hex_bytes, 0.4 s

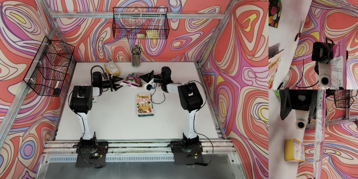R 51 824 642, -98 8 21, -3 -97 23, 3. L -90 860 621, 96 11 25, 2 -94 34, 52. Camera 985, 0 84 54, 100 0 0

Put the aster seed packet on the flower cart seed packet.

76D7B57FF7EE8C5805FFF7BE7D07E679C7A37F8716
